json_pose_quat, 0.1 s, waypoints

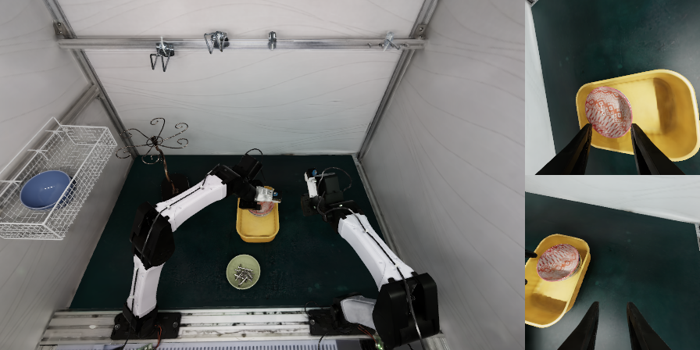R 352 -227 178, 67 16 -72, 22 -97 0, 37. L 375 -52 144, 25 -42 -87, -92 16 -35, 49. Camera -136 -46 883, 65 -2 -76, -2 -100 1
{"right": {"position": [0.352, -0.227, 0.178], "rotation": [0.043, -0.922, -0.103, -0.371], "gripper": 0.037}, "left": {"position": [0.375, -0.052, 0.144], "rotation": [0.030, 0.596, -0.762, 0.251], "gripper": 0.049}}

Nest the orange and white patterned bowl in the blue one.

{"right": {"rotation": [0.045, -0.921, -0.102, -0.373], "gripper": 0.038}, "left": {"position": [0.359, -0.039, 0.172], "rotation": [0.043, 0.600, -0.763, 0.236], "gripper": 0.050}}
